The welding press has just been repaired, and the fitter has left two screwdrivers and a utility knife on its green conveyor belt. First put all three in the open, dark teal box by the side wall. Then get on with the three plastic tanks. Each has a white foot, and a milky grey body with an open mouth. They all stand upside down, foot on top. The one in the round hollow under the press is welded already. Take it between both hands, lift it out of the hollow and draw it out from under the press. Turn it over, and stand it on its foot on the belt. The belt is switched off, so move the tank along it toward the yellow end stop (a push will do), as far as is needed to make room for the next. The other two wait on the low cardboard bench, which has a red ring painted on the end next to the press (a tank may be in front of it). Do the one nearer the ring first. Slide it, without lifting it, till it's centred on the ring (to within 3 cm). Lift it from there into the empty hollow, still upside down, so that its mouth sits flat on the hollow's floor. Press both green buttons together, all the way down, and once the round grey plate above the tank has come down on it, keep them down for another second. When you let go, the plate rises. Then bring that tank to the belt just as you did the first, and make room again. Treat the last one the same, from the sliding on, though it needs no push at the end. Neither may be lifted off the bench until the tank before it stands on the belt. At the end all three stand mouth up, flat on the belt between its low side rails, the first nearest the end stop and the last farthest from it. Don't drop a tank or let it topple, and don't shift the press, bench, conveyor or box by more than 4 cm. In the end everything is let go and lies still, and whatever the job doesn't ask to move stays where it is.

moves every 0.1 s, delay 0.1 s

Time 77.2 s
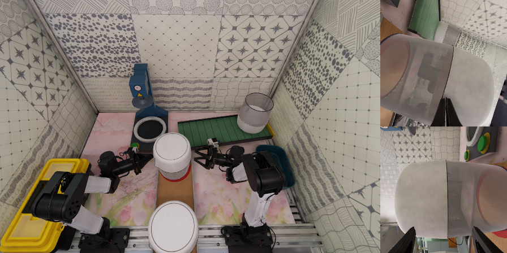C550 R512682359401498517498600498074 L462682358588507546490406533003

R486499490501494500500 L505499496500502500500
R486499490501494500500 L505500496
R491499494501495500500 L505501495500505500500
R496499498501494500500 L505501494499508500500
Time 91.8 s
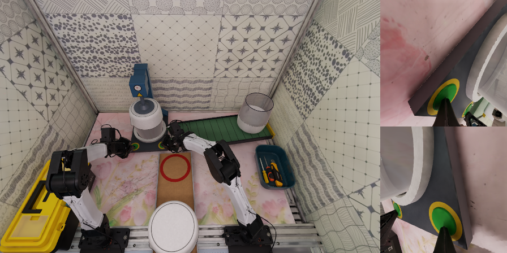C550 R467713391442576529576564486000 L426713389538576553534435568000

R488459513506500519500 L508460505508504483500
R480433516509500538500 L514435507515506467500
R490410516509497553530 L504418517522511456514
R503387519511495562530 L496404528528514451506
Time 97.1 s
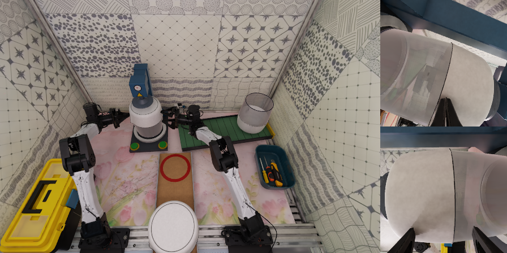C550 R465678419401498516498600500074 L421678422591506540491406534003

R463457462507489503500 L552463476506519497500
R463457462507489503500 L552465477506519497500
R463457462507489503500 L552464477507519496500
R463458461507489503500 L552465477507519496500
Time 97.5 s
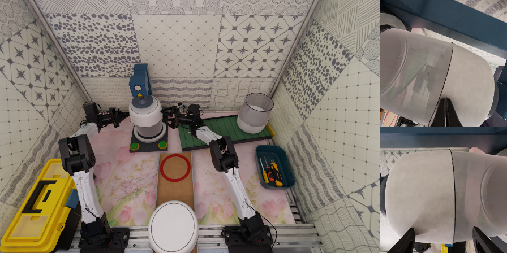C550 R465677419401498516498600500074 L421678422591506540491406534003

R463458461507489503500 L552465477506518496500
R463459461507489503500 L552466477506519496500
R463460461507489503500 L552467476506519496500
R463461461507489503500 L552468476506519497500
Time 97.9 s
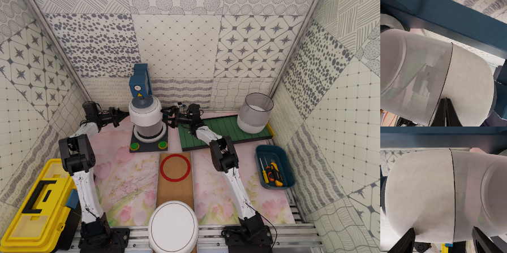C550 R465677419401498516498600501074 L421677422591506540491406534003

R463461462507489503500 L552468476506519497500
R463461462507489503500 L552468476506519497500
R462460461507489503500 L552467476506519497500
R462460461507489503500 L551467477507518496500
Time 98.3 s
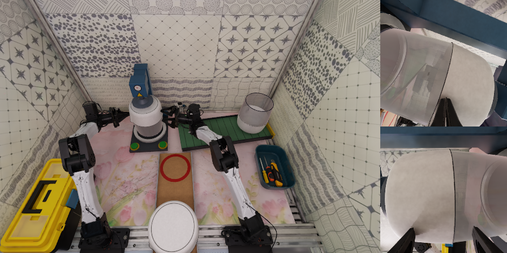C550 R465677419401498516498600500074 L421677422592506540491406534003

R462460461507489503500 L551467477507518496500
R462460461507489503500 L551467477507518496500
R462461461507489503500 L551468476506518496500
R462461461507489503500 L551468476506519496500
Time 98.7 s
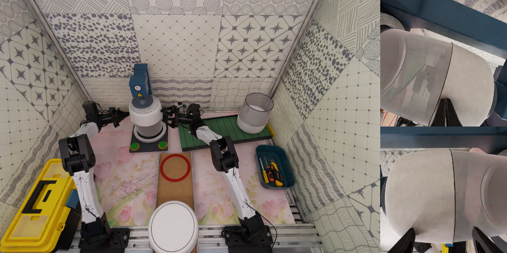C550 R465677419401498516498600500074 L421677422591506540491406534003

R462460461508489503500 L551468476506519497500
R462460461508489503500 L551467476506519497500
R462461461507489503500 L551468476506519497500
R462460461508489504500 L551467476507519497500
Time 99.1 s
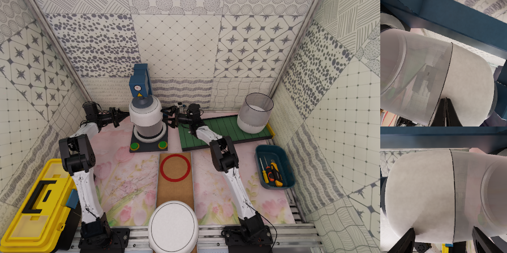C550 R465677419401498516498600500074 L422677422592506540491406534003

R462460461508489504500 L551467477507518497500
R462460461508489504500 L551467477507518496500
R462460461508489504500 L551467477507518496500
R468455456511488505500 L555469472507518496500
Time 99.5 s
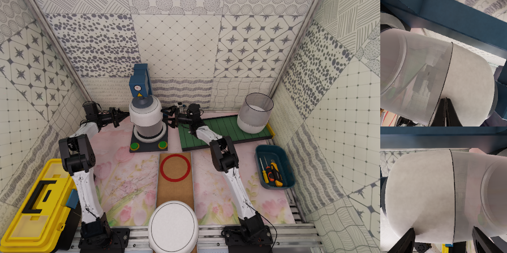C550 R466677419401498516498600500074 L422677422592506540491406534003

R475451450514488506500 L559472467507518497500
R483451439515487506500 L564471457508518498500
R489449432515487506500 L568468451509518498500
R496449426515486506500 L571468443509517498500
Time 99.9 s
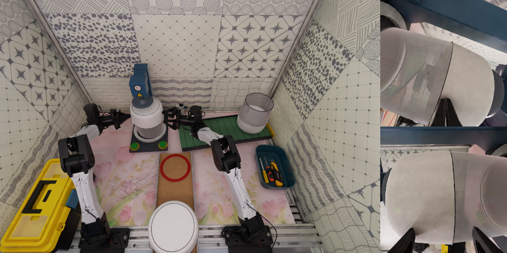C550 R469677415401498516498600500074 L425677418592505539491406534003

R499452423515486506500 L572469439510516498500
R501457421513486505500 L571473437509515499500
R503461422512486504500 L570476437508515499500
R501464428511486504500 L567478441507515499500
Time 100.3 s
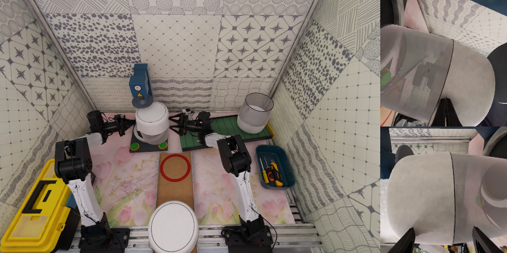C550 R479676403401498516498600501074 L435676404593504537491406533003

R500467433510486503500 L564480444507515499500
R497469440514486503500 L560481450510514499500
R495470444517486502500 L557482453513514500500
R494468447522486501500 L556478455519515502500
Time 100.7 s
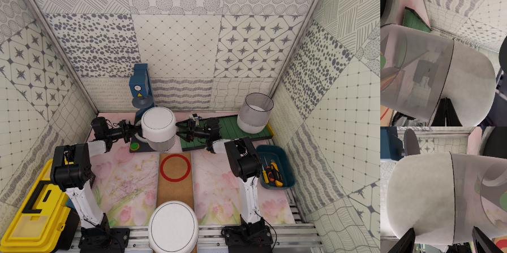C550 R488675393401498516498600502074 L444675394593505537492406532003

R494467448526487500500 L555475456524515503500
R494466450532487499500 L555471457531515505500
R494468452536487498500 L554471457535515506500
R494472456540487496500 L554472460540516507500
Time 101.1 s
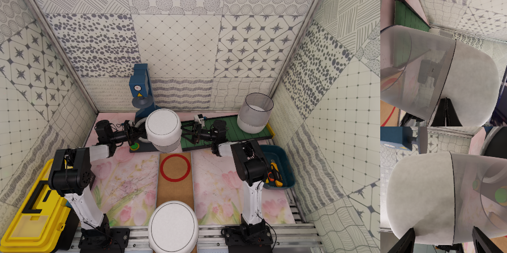C550 R495672387401498515501598518074 L452672388593505536498402518003

R493477459542487495500 L553473462544516508500
R492482463545487494500 L554477465548517509500
R492488466547488493500 L554479466550517509500
R491493468547488491500 L554485468550517509500
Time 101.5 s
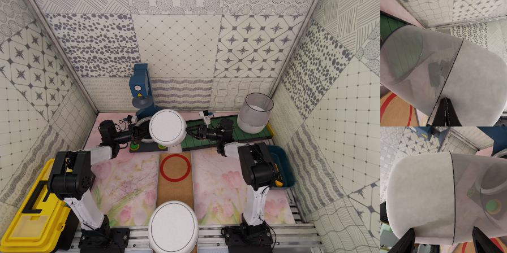C550 R502667385401498514506585553074 L458670386593505536510402486002

R491497470546489491500 L555489469550518509505
R490499472545489490500 L555488469552518508505
R489502474544490489500 L555486470553519508505
R489502478543491489500 L555485469553519507500
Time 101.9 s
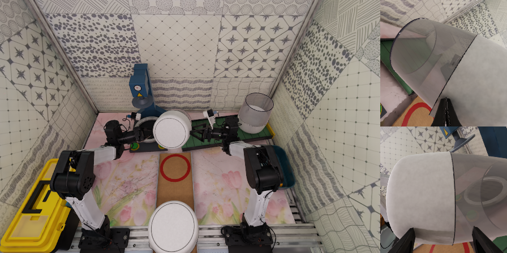C550 R507665383401501513512552585074 L464671386593505536524416451003

R489500481544493489500 L554481469555520507500
R489500484544494488500 L555479468556521507500
R490500488545496488500 L556480466557522507500
R491500489545497488500 L557480465557523506500
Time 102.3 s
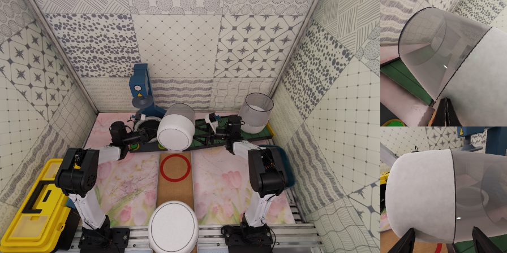C550 R511667382401506514515511598074 L468674388592506538535444425003

R491501489545498488500 L557482464557524506500
R492501492545500487500 L558484464556524506500
R493503494544502487500 L559484463556525506500
R495502500545505487500 L561485464557526505500
